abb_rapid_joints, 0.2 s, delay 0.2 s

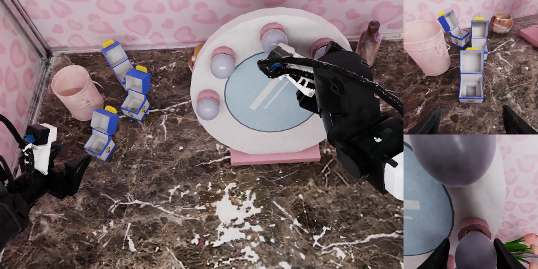R joints 33 96 75 -2 28 -49, 468 -96 256, 93 6 -37, 35 -49 80, 54. L joints 36 90 38 7 48 35, 360 404 98, 82 -34 -46, -37 -93 3, 71. Camera 4 1 856, 47 15 -87, 7 -99 -13
T_ROB_R: MoveAbsJ [32.8,95.9,75.3,-2.3,27.7,-49.1], vmax, fine, tool0;
T_ROB_R: g_MoveTo 54.3;
T_ROB_L: MoveAbsJ [35.9,89.8,38.3,7.0,48.2,35.0], vmax, fine, tool0;
T_ROB_L: g_MoveTo 71.3;

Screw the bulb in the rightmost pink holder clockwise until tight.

T_ROB_R: MoveAbsJ [32.5,94.7,74.6,-2.5,27.4,-50.9], vmax, fine, tool0;
T_ROB_R: g_MoveTo 35.5;
T_ROB_L: MoveAbsJ [36.4,88.6,37.9,4.9,48.2,36.6], vmax, fine, tool0;
T_ROB_L: g_MoveTo 72.2;
